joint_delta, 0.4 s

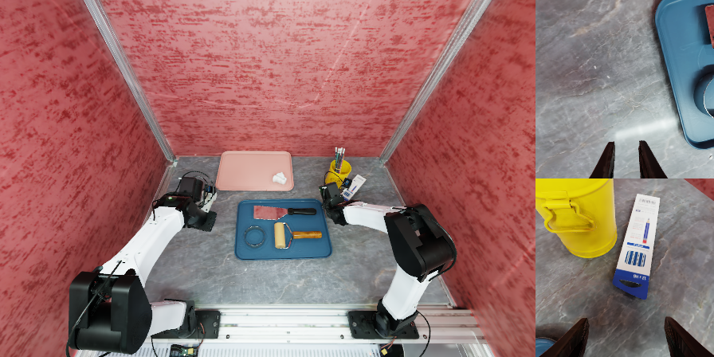R joints 21 108 57 -6 37 40, 427 -255 52, 62 -42 -66, -52 -85 6, 65. L joints -3 80 57 -48 4 11, 296 271 118, 31 -9 -95, -27 -96 0, 20. Camera -52 59 797, 63 -1 -77, 0 -100 1

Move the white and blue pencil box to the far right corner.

R487517535483561561501 L500500500500500500499
